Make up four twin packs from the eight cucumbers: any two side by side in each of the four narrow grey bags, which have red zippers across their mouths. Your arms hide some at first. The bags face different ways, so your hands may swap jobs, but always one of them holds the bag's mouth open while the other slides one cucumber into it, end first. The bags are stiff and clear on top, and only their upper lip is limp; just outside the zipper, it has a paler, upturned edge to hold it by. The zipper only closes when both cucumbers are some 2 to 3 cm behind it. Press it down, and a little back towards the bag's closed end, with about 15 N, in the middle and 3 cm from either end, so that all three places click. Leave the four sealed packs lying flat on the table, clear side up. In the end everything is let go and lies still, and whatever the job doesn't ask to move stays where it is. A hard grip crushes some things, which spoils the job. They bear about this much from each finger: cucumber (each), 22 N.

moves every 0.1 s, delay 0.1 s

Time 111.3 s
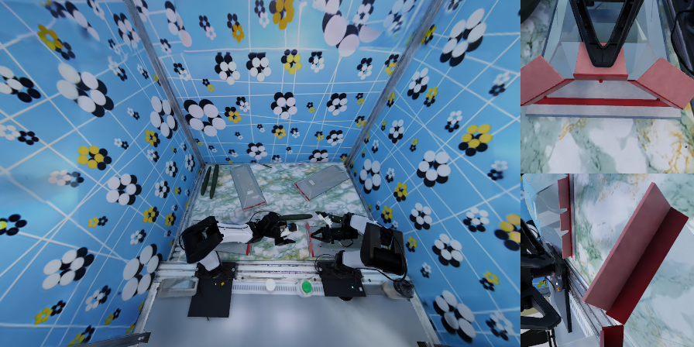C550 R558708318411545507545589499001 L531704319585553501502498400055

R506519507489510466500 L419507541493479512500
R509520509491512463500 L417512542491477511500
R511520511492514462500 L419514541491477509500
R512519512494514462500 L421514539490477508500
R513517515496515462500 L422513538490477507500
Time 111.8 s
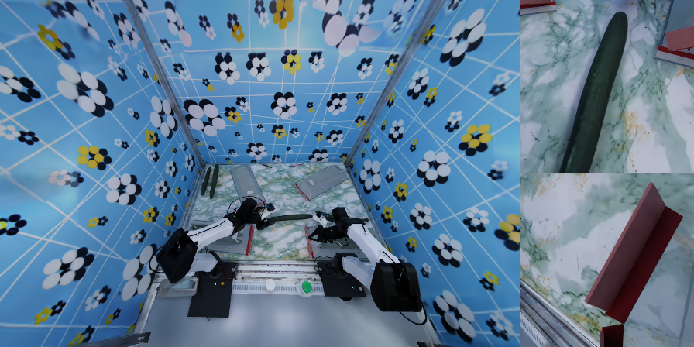C550 R556712316434575504575566499001 L502699343576557530539497408055

R514514517498515463500 L425511538491477507500
R515514516499515463500 L427506541492476505500
R515513515500514463500 L430499545494476504500
R515513514501513463500 L429499547494475504500
R515512514502512464500 L429502546492474504500
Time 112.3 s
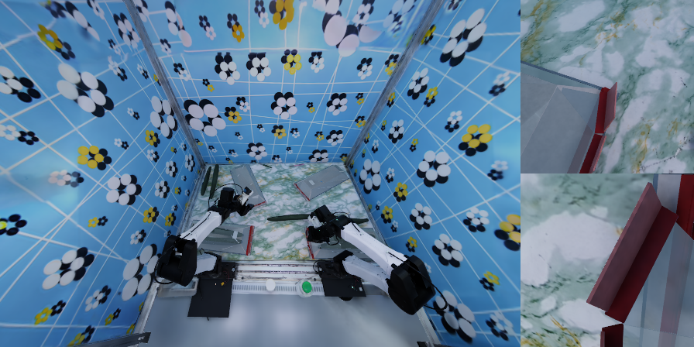C550 R556717316474597502597526499001 L469696368555563555574495433055

R512512514503510467500 L428504545491473504500
R509511513504509470500 L427504545491472504500
R510514512504507477508 L425505545491471503500
R511517511504506484508 L424506544490470503500
R511514509504506490506 L428504544491472502500
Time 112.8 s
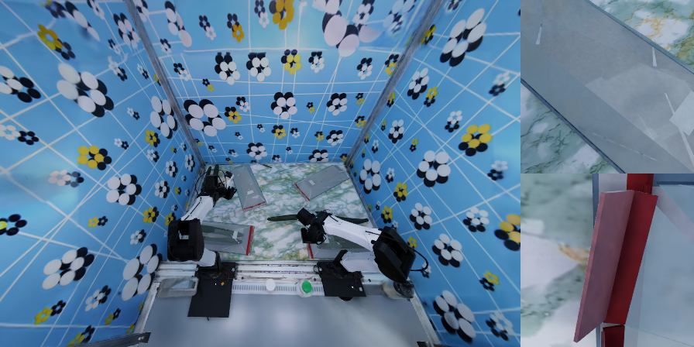C550 R557723316501600498600499500006 L440693392529567569593497464055

R512512509504506492500 L431501545493474501500
R511510508504506494500 L431501544493474501500
R510510509504506495500 L429503544492472501500
R512511506503506493500 L436506535491474501500
R515512502502506492500 L444509525491476500500
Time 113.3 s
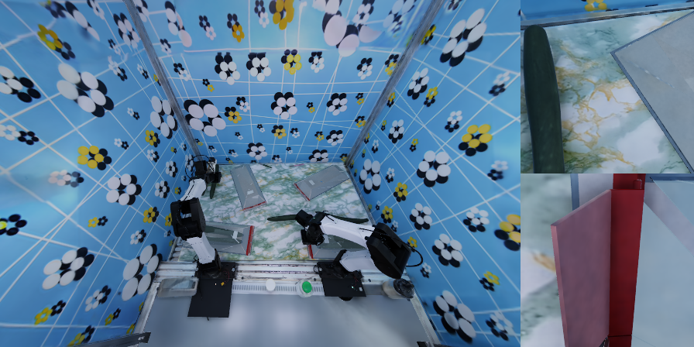C550 R558725315503600498600497500006 L417689414506567574600499493055

R518514500501506490500 L464514506491483499500
R519514498500506490500 L479516494491490499500
R521516494499506489500 L489517488492494499500
R525518490497505488500 L493516488493496499500
R525518490497505488500 L493514490494497499500
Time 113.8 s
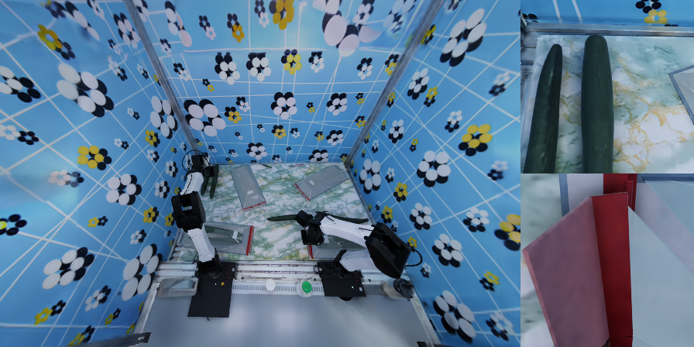C550 R559725315505600498600495500006 L410689418497569572600499505055

R524517492497506488500 L494514490494498499500
R523516493498506488500 L495512491495498499500
R523516493498506488500 L496510493496499499500
R522515493498506489500 L498508496
R522515493498505489500 L500507497
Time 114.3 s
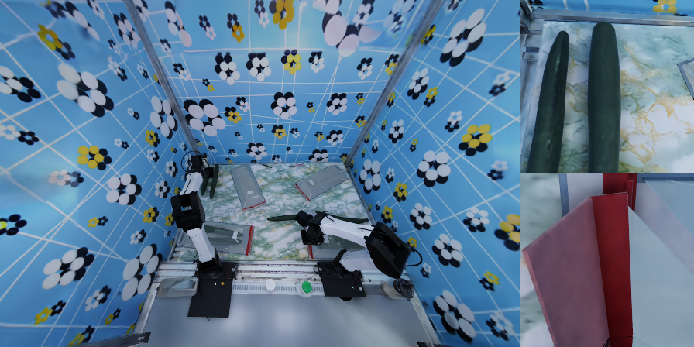C550 R559725315505600498600495500006 L408691416496572569600499507055

R522515493499505489500 L501505498
R523515493499505489500 L501503499
R523515493498506489500 L501502499
R523516493498506488500 L501502499
R523516493498506488500
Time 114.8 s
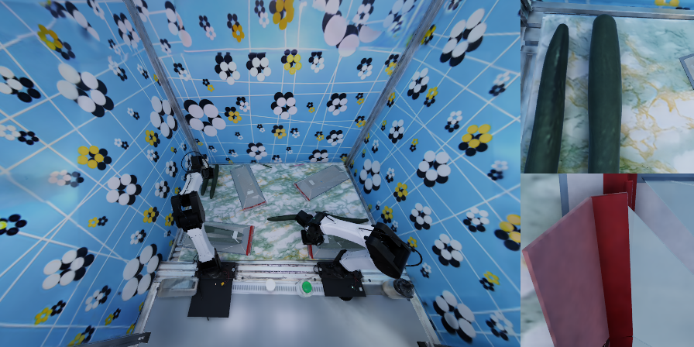C550 R559725315505600498600495500006 L408692415496573568600498507055

R523516493498506489500
R523515493498505489500 L500498501
R523515493498505489500 L500498501
R523516493498506489500 L500498501
R523516493498506489500 L500498501
R523516493498506489500 L500498501
R523515493498506489500 L500498501
R523516493498506489500 L500498501
R523516493498506488500 L500498501
R523516493498506488500 L500498501
R523515493498506489500 L500498501
R522515493499505489500
R522515493498505489500
R523516493498506488500
R517511500501506491508
R510507507504507494508
R510504506503506494505
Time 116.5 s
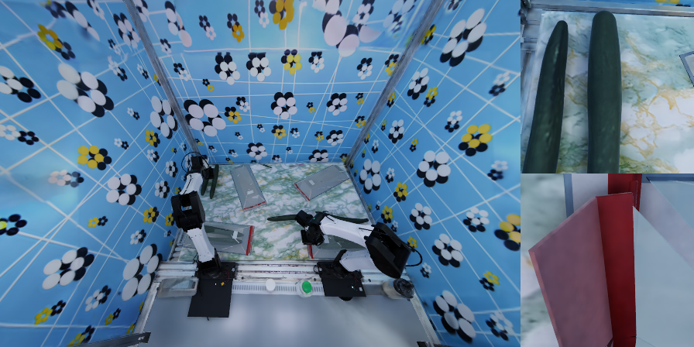C550 R558725315503600498600497500013 L408692415496573568600498507055

R512503503502505493500
R514489500501505493500
R516474497499505493500
R514462501501504494500
R508455509505502497500
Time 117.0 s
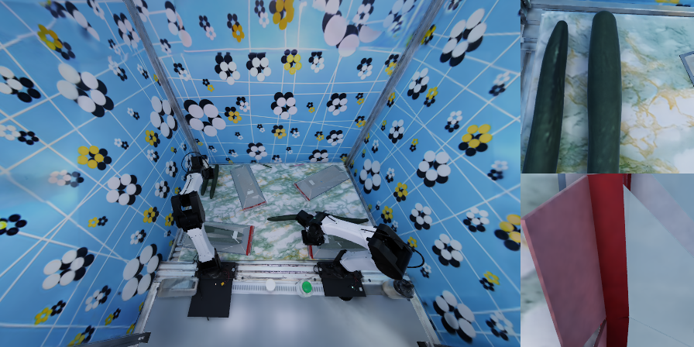C550 R559720314504600496600496500013 L408692415496573568600498507055

R512468526507501496495
R518482540507501494495
R518499554507503493495
R514509561507504493495
R508517551508504495500
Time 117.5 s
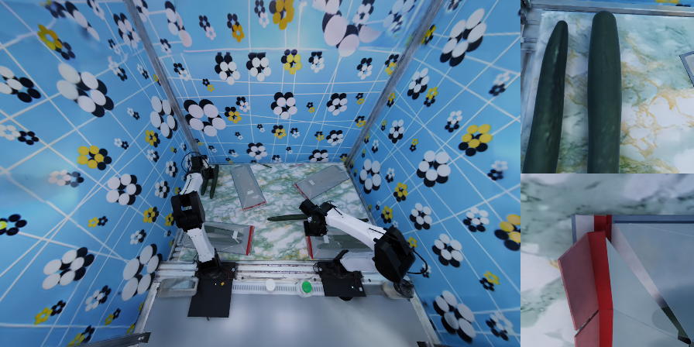C550 R561715327502600498600498499000 L408692415496573568600498507055

R504520540509505496500
R504522526508505496500
R506526517506505494500
R511523509503505493500
R513517506502505492500
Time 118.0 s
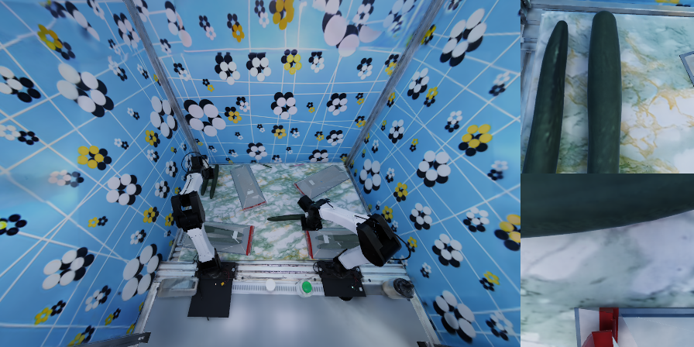C550 R560723331502600499600498499000 L408692415496573568600498507055

R512511507503505493500
R511510508503505493500
R514511505502505492500
R516513501501505491500
R517514499500505491500
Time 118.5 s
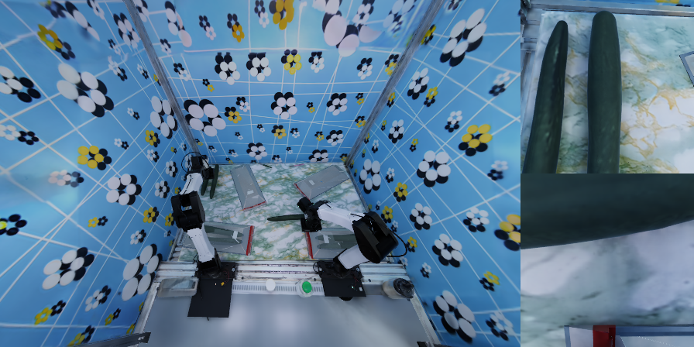C550 R560725331503600499600497499000 L408692415496573568600498507055

R517514497499505491500
R520516493497505490500
R523519489495505488500
R523519489495505488500
R523519489495505488500
R523519489495505488500
R523519490495505488500
R523518490495505488500
R523518489495505488500
R523518490495505488500
R523518490495505488500
R519514496498506490500
R515509503502506491500
R513506503501506492500
R511503503501505494500
R512491502501506493500
R512480501500508493500
R510479486501510493500
R506482475504511495500
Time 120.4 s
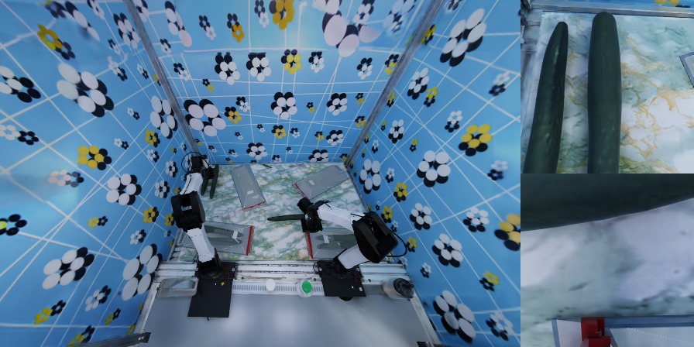C550 R561723330505600497600495498000 L408692415496573568600498507055

R506489459504511495500
R509497448502512494500
R507500451502511494500
R504500457503510496500
R503508476504508497500
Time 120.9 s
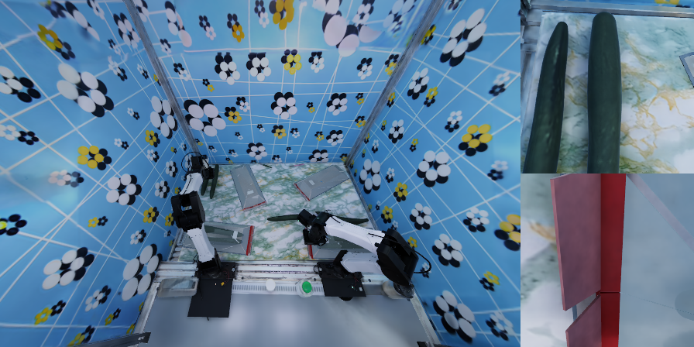C550 R558720308502600499600498501000 L408692415496573568600498507055

R504517492505507497500
R508518502504507495500
R508514506504507494500
R505510509505507495500
R505509509505507496500
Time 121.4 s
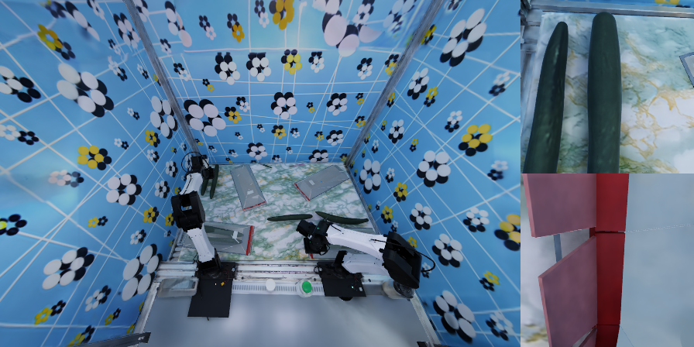C550 R559725305504600497600496500000 L408692415496573568600498507055

R510510506504506494500
R514512503503506492500
R515511502503506492500
R516512501503506491500
R519513499502506490500
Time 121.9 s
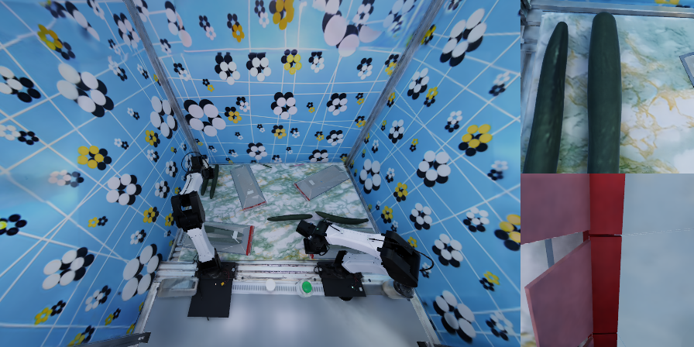C550 R560725305505600497600495500000 L408692415496573568600498507055

R522515498501506489500
R522514498501506489500
R521514498501506490500
R520513499502506490500
R520513499502506490500
R520512499502506490500
R519512499502506490500
R520512499502506490500
R520513499501506490500
R515510504504507492500
R509507509506507494500
R510504506504506494500
R511502504503506493500
R515485500501505491512
R520468497499504489512
R515449505500502492527
R510437515501501495519
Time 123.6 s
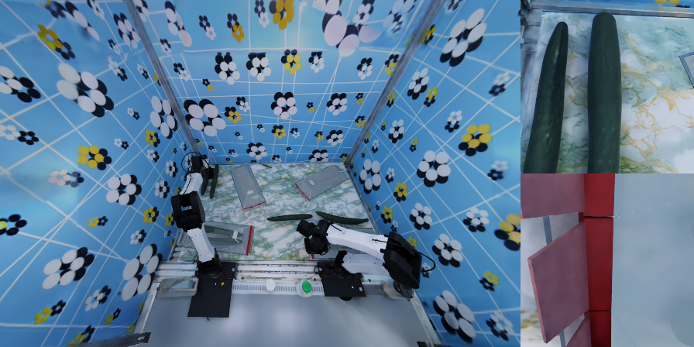C550 R561719304506600495600494501020 L408692415496573568600498507055

R502432531503501499510
R500431542503502501500
R498442545504504501500
R498453544505506500500
R503474527503505497500
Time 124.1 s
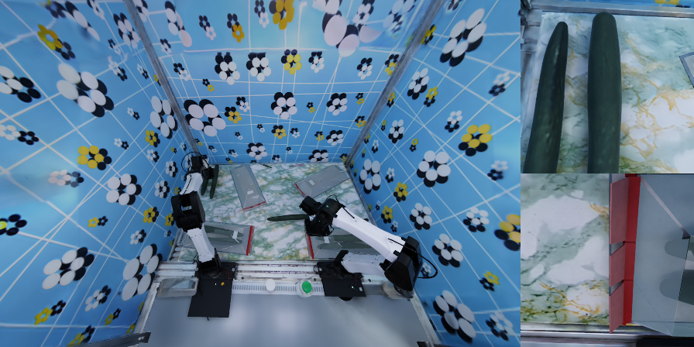C550 R555691321495600501600505498030 L408692415496573568600498507055

R507488515502504495500
R509497506501504494500
R509499506502505494500
R508498508503505495500
R507498509503505495500
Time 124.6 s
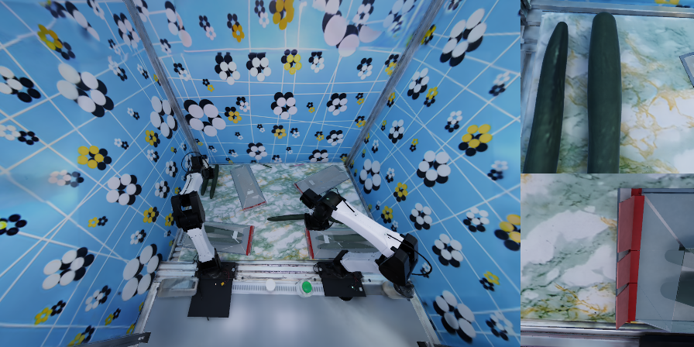C550 R555690321496600499600504499030 L408692415496573568600498507055

R507498509503505496500
R506499508503504497500
R504499505502503498500
R502499503502502499500
hold
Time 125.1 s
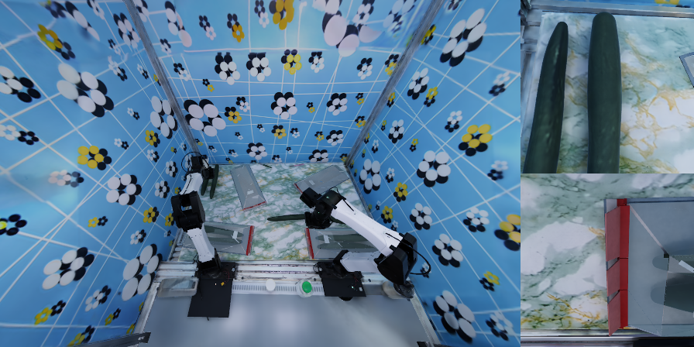C550 R557690323499600502600501495030 L408692415496573568600498507055

hold
hold
hold
R499496522507488502500
R499492545513477503500
R501487572520470504500
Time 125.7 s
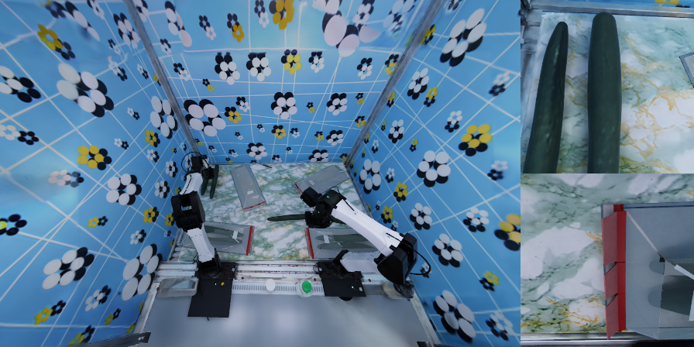C550 R558688330497600507600502502030 L408692415496573568600498507055

R502485589525466505500
R503486595527465505500
R502486597528465505500
R501489594528466505500
R500491593527467505500
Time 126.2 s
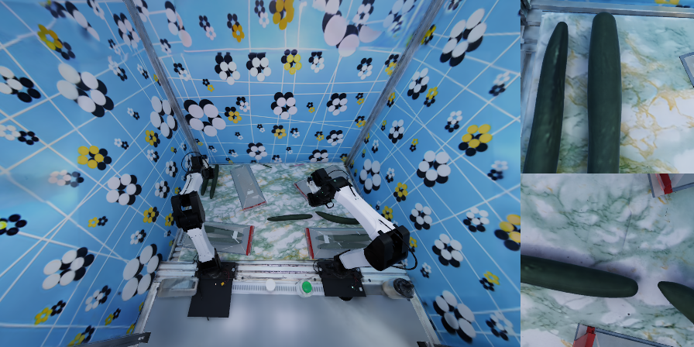C550 R563685360489595530596502529030 L408692415496573568600498507055

R503497576521475504500
R504500562515483504500
R499499538510488503500
R494496522507491503500
R491494512506492503500
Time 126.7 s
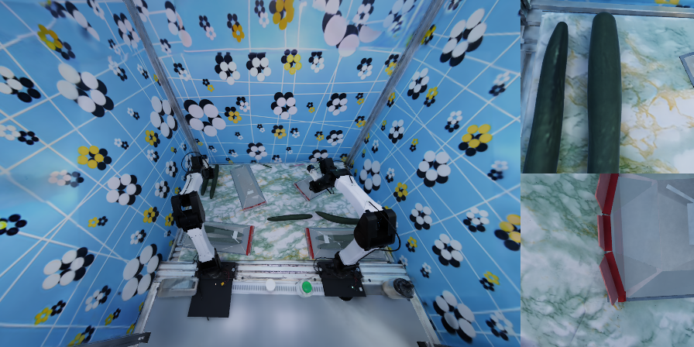C550 R568686380482590540590498544030 L408692415496573568600498507055

R490495509505494503500
R491496508504495503500
R492496507504496503500
R493497506503496503500
R495498504502497502500
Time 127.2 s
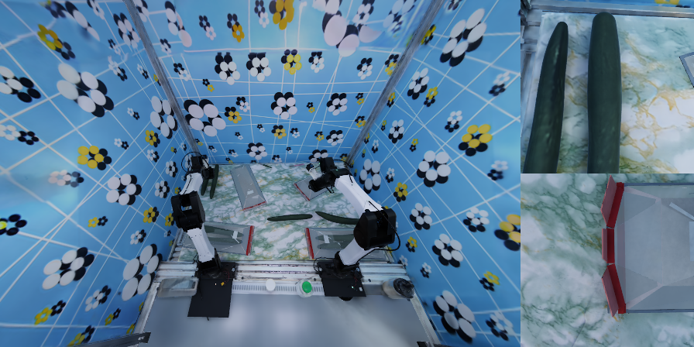C550 R566685382478588543588499548030 L408692415496573568600498507055

R497500503
hold
hold
hold
hold
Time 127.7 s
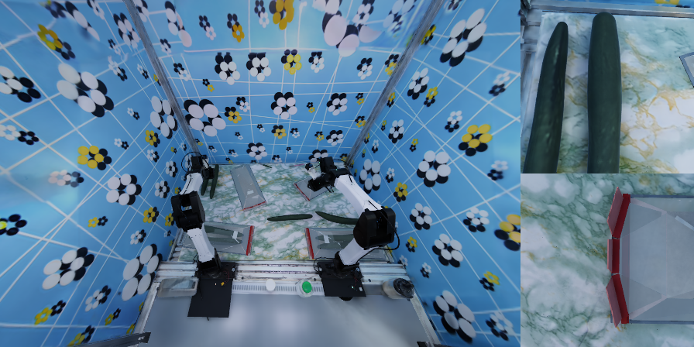C550 R565685383477587543587499549030 L408692415496573569600498507055

hold
R497509514503501500500 L498511511503501501495
R493519528506502501500 L496523523505502502495
R487539539506502501500 L494545530505503501495
R485555543504502501500 L494565532502503501500
R483563536501502500500 L495568526500502500500
R485562530499502500500 L496561520500502500500
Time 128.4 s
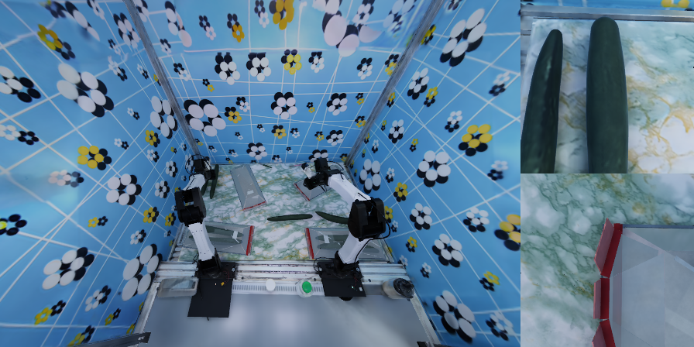C550 R561700395476586546587498550030 L406708424497572570600499505049

R491548519500502500495 L497545514
R495537511501503500495 L498535510502501501500
R499532501500503499500 L499534505500500500500
R500534494497502499500 L500540500498500500500
R501529492496502499495 L501536496497500499495
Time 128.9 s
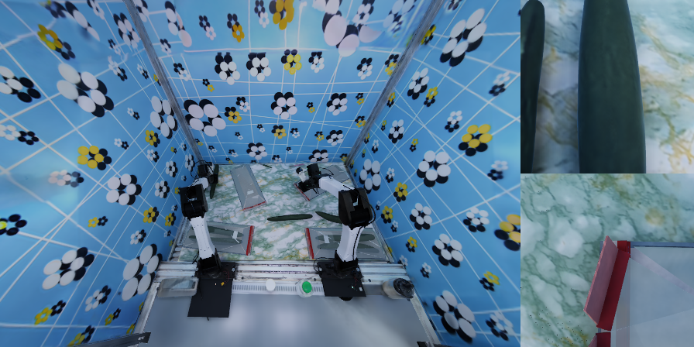C550 R559716400476586545587499549025 L406722428498571570600499504048

R501521492496502499495 L501529495497500499495
R501512493498502499495 L501520494497500500495
R501508494498502499495 L501516495498500500495
R501509493498502499495 L501516495497500500495
R501509493498502499495 L501516494497500500495
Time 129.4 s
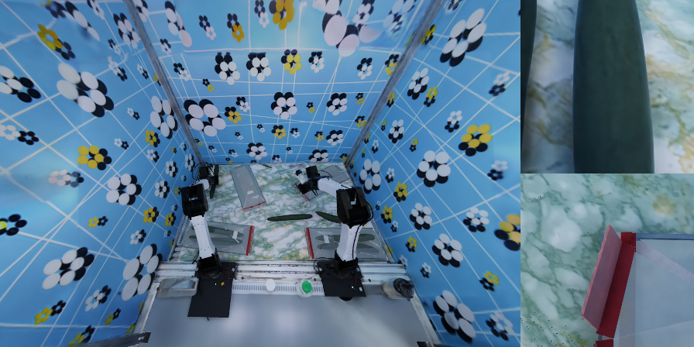C550 R559719400476587544587499549015 L406724428498571570600499504039

R501508493498502499495 L501516494497500500495
R501504496499501499495 L501514495497500500495
R501500499500501500495 L501508497498500500495
R501499501500501500495 L501504499499500500495
R500499500500500500495 L500503499499500500495
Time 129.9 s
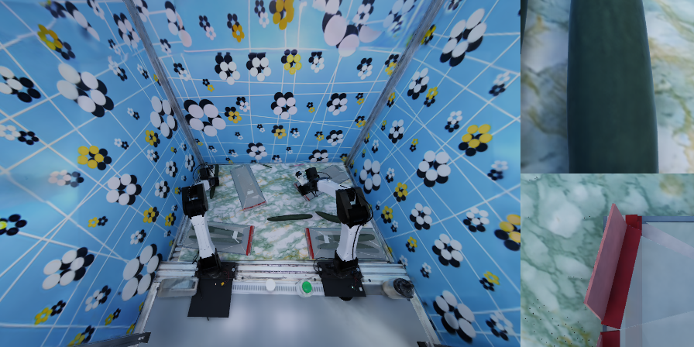C550 R559720398477587543588499548003 L406727427498572569600499504034

L500503499499500500495
L500503499499500500507
L501503499
L500503499
R493495492492498512500 L501494494496500499500
